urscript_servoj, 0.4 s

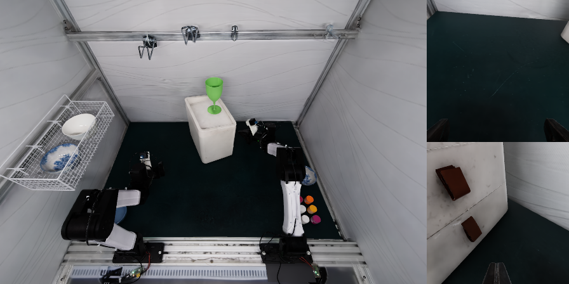R joints -1 148 103 25 -56 -10, 618 -173 62, 53 82 -20, 82 -56 -13, 0. L joints -1 91 24 41 -4 -4, 390 316 70, 89 7 -44, 10 -99 4, 89. Camera -76 -16 851, 62 1 -79, 0 -100 -1
servoj([-0.0145, 2.5852, 1.7992, 0.4288, -0.9838, -0.1676]) # right
rq_move(255) # right
servoj([-0.0139, 1.5830, 0.4115, 0.7128, -0.0739, -0.0762]) # left
rq_move(0) # left

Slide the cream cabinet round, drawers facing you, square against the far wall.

servoj([-0.0222, 2.4617, 1.6731, 0.5365, -1.0259, -0.2029]) # right
